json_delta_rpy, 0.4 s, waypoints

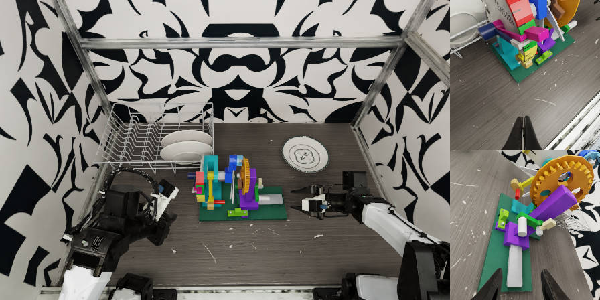R 264 -164 150, 27 89 -36, 81 -1 59, 41. L 172 207 227, 52 -48 -70, -61 -79 9, 0. Camera -125 73 887, 63 -2 -78, -1 -100 1

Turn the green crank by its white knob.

{"right": {"position": {"x": -18.1, "y": -7.0, "z": 4.9}, "rotation": {"roll": 1.9, "pitch": 2.4, "yaw": 1.8}}, "left": {"position": {"x": 0.3, "y": 0.5, "z": -0.5}, "rotation": {"roll": -0.3, "pitch": 0.0, "yaw": 0.6}}}
